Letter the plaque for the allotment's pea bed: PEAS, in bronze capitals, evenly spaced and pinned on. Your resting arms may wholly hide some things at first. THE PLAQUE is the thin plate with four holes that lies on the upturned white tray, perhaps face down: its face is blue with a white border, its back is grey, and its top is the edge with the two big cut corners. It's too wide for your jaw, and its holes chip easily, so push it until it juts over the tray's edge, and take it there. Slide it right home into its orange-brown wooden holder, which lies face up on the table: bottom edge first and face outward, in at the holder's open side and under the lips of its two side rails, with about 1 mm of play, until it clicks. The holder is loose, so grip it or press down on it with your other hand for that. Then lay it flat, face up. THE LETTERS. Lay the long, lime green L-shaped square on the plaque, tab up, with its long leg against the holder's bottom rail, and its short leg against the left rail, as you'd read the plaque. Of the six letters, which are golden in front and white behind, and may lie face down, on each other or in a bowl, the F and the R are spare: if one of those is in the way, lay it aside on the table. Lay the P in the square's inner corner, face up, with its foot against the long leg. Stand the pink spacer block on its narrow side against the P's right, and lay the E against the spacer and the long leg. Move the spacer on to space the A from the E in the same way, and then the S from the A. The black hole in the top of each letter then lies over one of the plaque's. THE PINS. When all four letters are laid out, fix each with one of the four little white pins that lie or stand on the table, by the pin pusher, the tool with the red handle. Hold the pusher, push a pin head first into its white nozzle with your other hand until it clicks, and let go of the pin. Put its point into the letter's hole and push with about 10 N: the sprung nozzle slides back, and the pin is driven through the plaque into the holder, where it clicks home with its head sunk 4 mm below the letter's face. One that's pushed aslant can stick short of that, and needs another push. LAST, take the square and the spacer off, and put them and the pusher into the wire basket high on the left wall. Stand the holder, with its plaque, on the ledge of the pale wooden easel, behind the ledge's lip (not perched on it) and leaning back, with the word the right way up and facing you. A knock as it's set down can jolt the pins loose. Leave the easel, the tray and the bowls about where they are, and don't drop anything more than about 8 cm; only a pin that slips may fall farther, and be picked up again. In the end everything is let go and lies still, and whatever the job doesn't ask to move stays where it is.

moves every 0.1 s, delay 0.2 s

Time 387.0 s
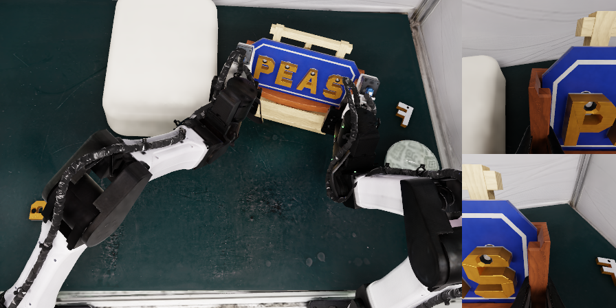C567 R574685368525529592596502473015 L515686381524531592597501474015

R500505497 L500506499499500501490
R501506497498500499490 L499507499
R501508496497500499490 L499508499
R501508496497500499490 L499509498498500502490
R501508496497500499490 L499510498498500502490
R501508496497500499490 L499511498497500502490
R501508496497500499490 L498511498497500502490
R501508496497500499490 L498511498498500502490
R500507497497500499490 L498511498498500502490
R500506497497500499490 L499510498498500502490
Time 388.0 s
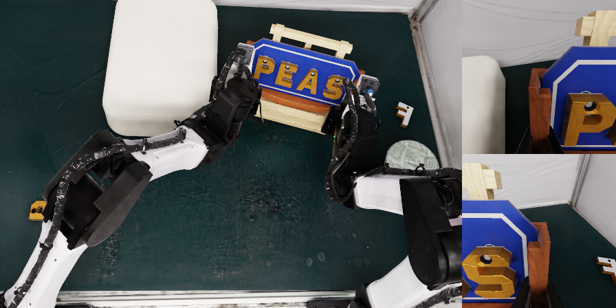C567 R574686368525529592596502473015 L515686381525530592596502474015

R500506497497500499490 L498510498498500502490
R500506497497500499490 L498510498498500502490
R500506498497500499490 L498509499
R500506498497500499490 L498509498
R500506498497500499490 L499509498
R500506498497500499490 L499509498
R500506498 L498509499
R500506498 L498509499
R500505498 L498509499
R500505498 L499508499
R500505498 L499508499
R501505498 L499508499
R501505498 L499508499
R501505498 L499508499
R500505498 L499507499
R500505498 L499507499
R500504498 L499507499
R501504498 L499507499
R501504498 L499507499
R501504498 L499507499
R500504498 L499507499
R500503499 L499507499
R500503498 L498507499
R501504498 L499507499
R501503499 L499507499
R501503499 L499507499
R500503499499500500509 L499506499498500502509
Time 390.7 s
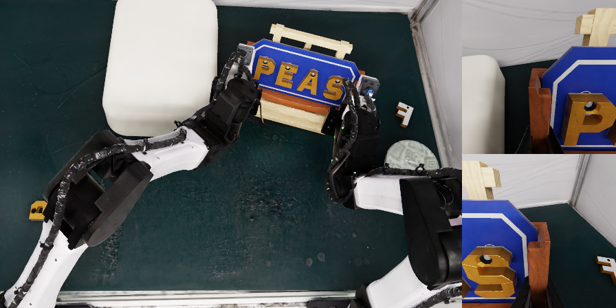C567 R574686368525529592596502473015 L515686381525530592596501474015

R500503499 L499506499
R500503499 L499506499
R501503499 L499506499
R500503499 L499506499
R500503499 L499506499
R500503499 L499506499
R500503499 L499506499
R500503499 L499506499
R500503499 L499506499
R500503499 L499505499
R500503499 L499506499
R500503499 L499506499
R500502499 L499505499
R500502499 L499504499
R500503499499500501514 L499503499
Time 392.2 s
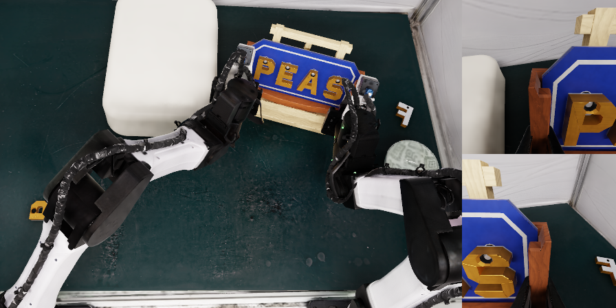C567 R574686368525529592596501473015 L515686381524530592597501474015

R500503499 L499503499
R499496502502500501494 L499503499
R498474513510500503486 L499503499
R500474512510501503492 L499503499
R503475512510502502500 L499503499
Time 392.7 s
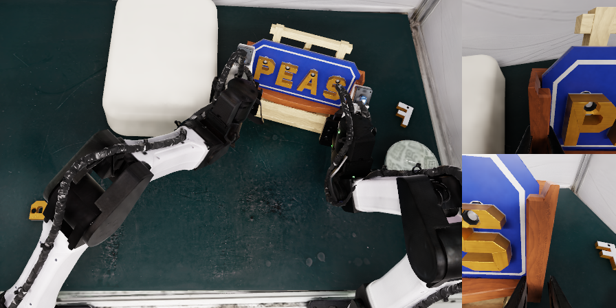C567 R573694364524538589597496475020 L515687381524531592597502474015

R503475512510502502500 L499503499
R503475511510502502500 L499503499
R503476511510502502500 L499503499499500500514
R503476511510502502500 L499503499
R502477510509502501500 L501496501501500497494
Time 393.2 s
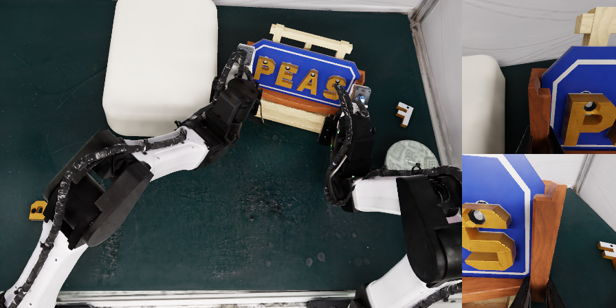C567 R573694364524538589597497475016 L515688381524532592596503474018

R500482506507501501500 L505477505506500492487
R499490502504500501500 L503477505505499493492
R498498498 L500478506505498493500
R497508496497498500500 L500478506505498494500
R497513495495498500500 L500478506505498494500
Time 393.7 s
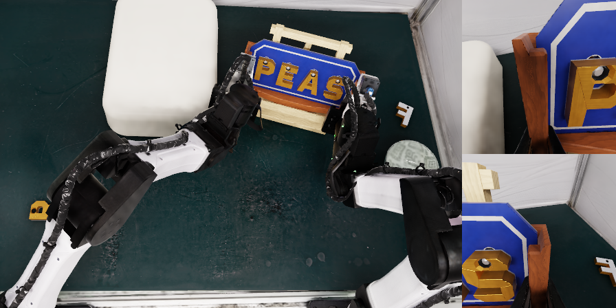C567 R574686368526529592596501472015 L515694379524538589596506472016

R497513495495498500500 L500479506505498494500
R497513495495498500500 L500479506505498494500
R497512495495498500500 L500480506505499495500
R497512495495498500500 L500480506505499495500
R498512495496499500500 L500480505505499495500
